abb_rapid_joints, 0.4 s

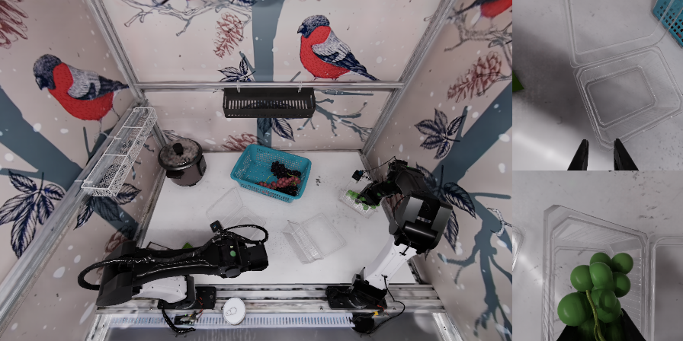R joints -26 110 86 -63 -25 -72, 364 -402 96, 24 35 -90, 73 -68 -7, 28. L joints -75 72 48 -66 -39 -107, 151 148 126, 62 16 -77, 47 -86 20, 19. Camera -126 53 880, 64 0 -77, 0 -100 0
T_ROB_R: MoveAbsJ [-25.6,109.5,86.0,-63.3,-25.0,-71.7], vmax, fine, tool0;
T_ROB_R: g_MoveTo 28.0;
T_ROB_L: MoveAbsJ [-75.1,71.9,48.2,-65.9,-38.8,-107.5], vmax, fine, tool0;
T_ROB_L: g_MoveTo 19.2;

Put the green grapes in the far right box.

T_ROB_R: MoveAbsJ [-23.5,103.3,72.1,-51.9,-24.6,-69.4], vmax, fine, tool0;
T_ROB_R: g_MoveTo 21.8;
T_ROB_L: g_MoveTo 19.6;
